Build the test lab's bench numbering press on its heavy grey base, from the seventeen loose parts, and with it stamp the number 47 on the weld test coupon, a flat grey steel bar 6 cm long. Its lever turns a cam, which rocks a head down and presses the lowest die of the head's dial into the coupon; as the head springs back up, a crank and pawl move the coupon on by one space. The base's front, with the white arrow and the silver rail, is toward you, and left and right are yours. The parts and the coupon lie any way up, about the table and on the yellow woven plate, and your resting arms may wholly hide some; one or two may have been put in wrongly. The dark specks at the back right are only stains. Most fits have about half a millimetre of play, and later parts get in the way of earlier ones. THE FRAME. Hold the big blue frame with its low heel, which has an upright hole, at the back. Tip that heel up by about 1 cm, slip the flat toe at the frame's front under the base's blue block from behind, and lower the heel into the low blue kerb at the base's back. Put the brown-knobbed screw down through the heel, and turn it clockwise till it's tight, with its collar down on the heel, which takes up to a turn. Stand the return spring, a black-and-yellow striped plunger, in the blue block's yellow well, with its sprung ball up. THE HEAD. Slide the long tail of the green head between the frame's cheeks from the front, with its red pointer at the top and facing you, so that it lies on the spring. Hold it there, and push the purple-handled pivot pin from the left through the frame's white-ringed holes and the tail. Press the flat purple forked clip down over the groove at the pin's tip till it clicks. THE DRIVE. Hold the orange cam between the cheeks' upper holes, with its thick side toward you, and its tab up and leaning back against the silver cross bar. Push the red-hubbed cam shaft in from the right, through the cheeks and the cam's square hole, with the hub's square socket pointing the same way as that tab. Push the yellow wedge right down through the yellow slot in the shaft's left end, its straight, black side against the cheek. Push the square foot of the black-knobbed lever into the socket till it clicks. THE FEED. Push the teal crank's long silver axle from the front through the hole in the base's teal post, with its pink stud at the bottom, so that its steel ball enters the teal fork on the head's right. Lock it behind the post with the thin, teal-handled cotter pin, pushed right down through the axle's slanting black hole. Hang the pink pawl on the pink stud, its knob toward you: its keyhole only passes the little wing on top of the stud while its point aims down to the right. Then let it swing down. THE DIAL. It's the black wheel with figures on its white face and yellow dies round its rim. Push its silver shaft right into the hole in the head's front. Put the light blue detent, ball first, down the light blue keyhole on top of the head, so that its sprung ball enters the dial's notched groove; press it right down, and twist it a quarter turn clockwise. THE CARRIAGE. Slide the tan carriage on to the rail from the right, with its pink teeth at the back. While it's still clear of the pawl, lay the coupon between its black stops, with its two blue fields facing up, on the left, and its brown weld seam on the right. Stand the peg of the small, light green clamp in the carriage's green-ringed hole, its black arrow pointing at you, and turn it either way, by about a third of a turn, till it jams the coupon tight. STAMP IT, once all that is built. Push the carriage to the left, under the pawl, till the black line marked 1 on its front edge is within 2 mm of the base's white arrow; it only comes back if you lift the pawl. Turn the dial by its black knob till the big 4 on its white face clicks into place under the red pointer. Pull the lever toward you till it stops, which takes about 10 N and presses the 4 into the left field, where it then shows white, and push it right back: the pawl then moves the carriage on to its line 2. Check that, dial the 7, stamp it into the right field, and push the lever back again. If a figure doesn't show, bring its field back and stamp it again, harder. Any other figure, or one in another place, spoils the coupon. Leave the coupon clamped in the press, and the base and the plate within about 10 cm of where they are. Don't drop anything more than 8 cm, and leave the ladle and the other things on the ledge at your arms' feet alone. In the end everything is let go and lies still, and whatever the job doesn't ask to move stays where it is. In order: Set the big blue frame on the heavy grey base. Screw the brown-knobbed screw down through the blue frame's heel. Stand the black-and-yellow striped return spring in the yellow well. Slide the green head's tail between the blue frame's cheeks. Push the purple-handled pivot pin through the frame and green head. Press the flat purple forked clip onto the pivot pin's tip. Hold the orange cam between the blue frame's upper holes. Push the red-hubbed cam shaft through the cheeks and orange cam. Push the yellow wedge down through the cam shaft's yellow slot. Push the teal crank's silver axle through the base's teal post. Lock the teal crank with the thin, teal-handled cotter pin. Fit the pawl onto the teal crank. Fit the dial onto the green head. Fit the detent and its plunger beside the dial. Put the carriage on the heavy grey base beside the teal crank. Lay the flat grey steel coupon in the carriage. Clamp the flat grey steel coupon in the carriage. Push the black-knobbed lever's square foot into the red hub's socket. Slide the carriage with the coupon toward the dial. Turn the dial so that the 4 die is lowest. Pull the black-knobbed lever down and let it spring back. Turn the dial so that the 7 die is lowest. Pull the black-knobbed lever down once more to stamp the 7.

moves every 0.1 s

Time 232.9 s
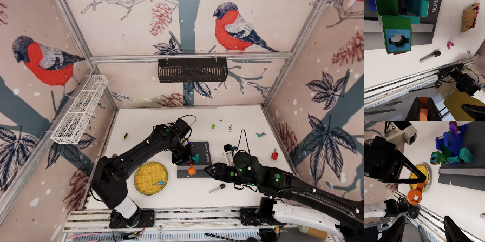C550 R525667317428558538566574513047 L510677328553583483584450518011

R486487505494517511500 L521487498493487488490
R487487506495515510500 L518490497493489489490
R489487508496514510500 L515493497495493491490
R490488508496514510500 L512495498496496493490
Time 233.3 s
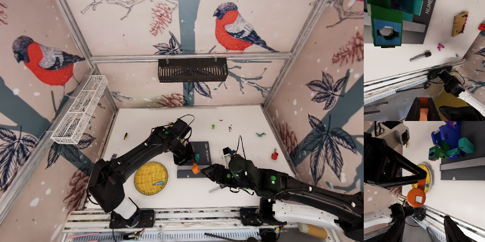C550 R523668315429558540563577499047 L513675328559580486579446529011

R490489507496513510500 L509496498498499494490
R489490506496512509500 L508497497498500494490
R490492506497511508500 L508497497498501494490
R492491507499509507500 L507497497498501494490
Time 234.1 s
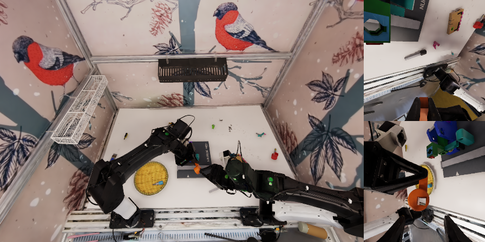C550 R521668314430558542558580487047 L515674328563576485576443531011

R495490508504504504500
R496491507503504504500
R498493505502502503500
R499495503
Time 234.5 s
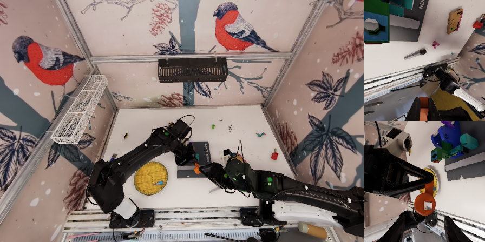C550 R520666316430555545555582487047 L515674328563576485576443530011

R499498501
hold
hold
hold
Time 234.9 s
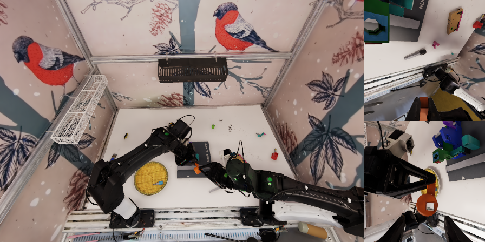C550 R519666316429553546554583487047 L515674328563576485576443530011

hold
R497503502500500498500
R494506504499501496500
R492508506499501494500
R491505506499501495500
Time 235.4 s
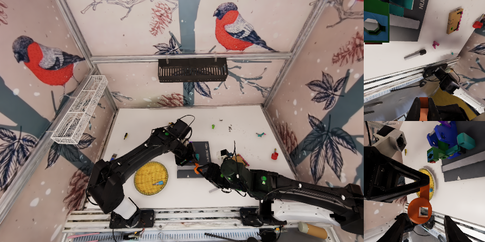C550 R518670317433558545559579486047 L515674328563576485576443530011

R494498505
R495497505500501498500
R495497505
R495498506500501498500
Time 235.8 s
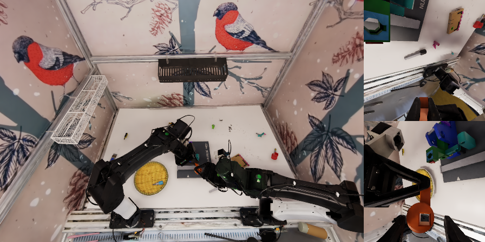C550 R516671318435561545562577485047 L515674328563576485576443531011

R495499506
R495498507500501498500
R494498506500501498500
R495496505
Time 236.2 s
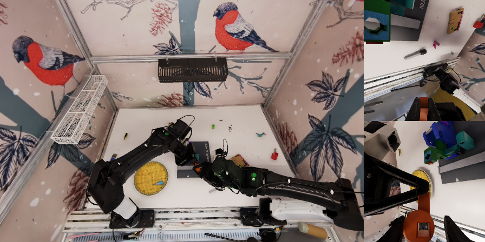C550 R514673319437563545564575483047 L515674328563576485576443531011

R498495504
R500494503
R500494503
R500494502
R500494502
R500495502
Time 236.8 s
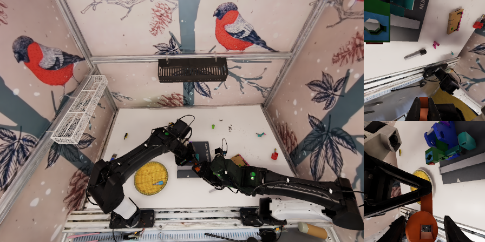C550 R513672319437563545563576483047 L515674328563576485576443531011

R501497502
hold
hold
R501502499
R501501499
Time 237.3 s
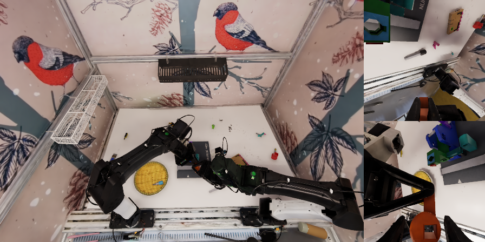C550 R513672320437563546563576483047 L515674328563576485576443531011

hold
hold
R500501499500500500460
R500501499500500500460
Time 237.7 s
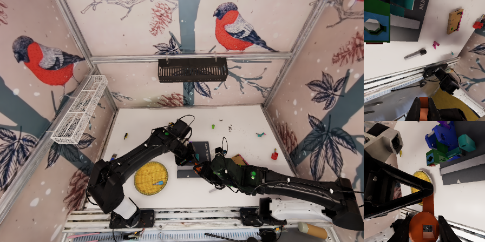C550 R514672320437563545564575484032 L515674328563576485576443531011

R500501499500500500470
R500501500500500500470
R500501500500500500470
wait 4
L500500500500500500514
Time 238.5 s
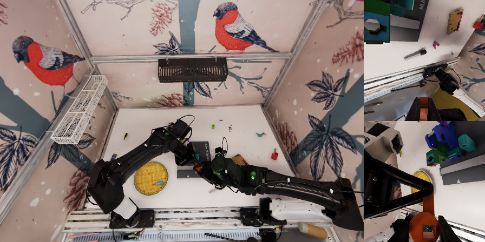C550 R514672320437563545564575484032 L515674328563576485576443531011

L500500500500500500512
L501500500500500500509
L500501500
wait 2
L495495501
L490489502
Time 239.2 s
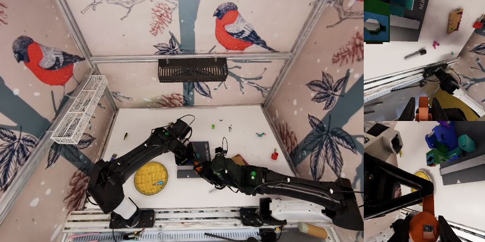C550 R514672320437563546564575484032 L515674328563576485576443530021

L486484503
L484482503
L482483501
L482485498497501501500
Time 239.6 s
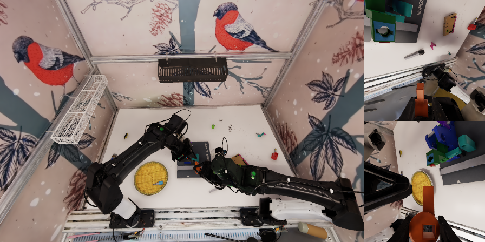C550 R514672320437563546564575484032 L511668330563577488576442529021

L487491496497501501500
L493496494496502500500
L497500494496502500500
L498500495496501500500
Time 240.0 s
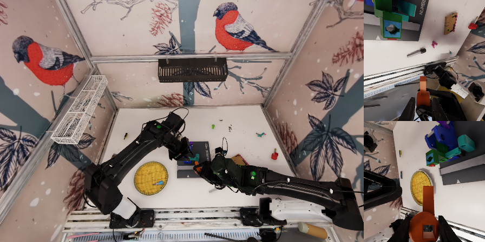C550 R514672320437563546564575484032 L508666330562577487577443529021

L499500497497500499500
L499501498497500499500
hold
L500502498
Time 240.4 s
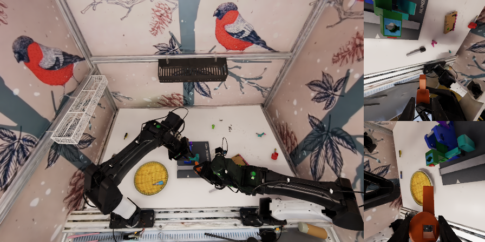C550 R514672320437563546564575483032 L508665330563576486576442530021

L500502498
L500502499
L500503499
L500503500
L500503500
L500502500
L500503500
L500502500
L500503500
L500502500
L500502500
L500502500
L500502500
L500502500
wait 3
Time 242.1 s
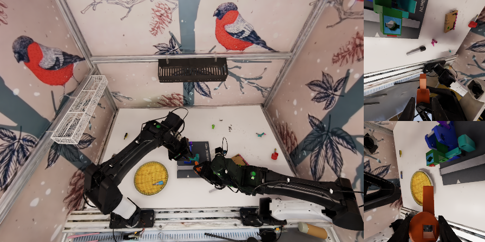C550 R514672320437563546564575484032 L508665329563576485576442530021

R497507502498501506490 L494504509501497493521
R493514504495502512490 L489507518502495486521
R492516506493502518490 L485505526505493480512
R490507510493502523490 L489493530510494474500
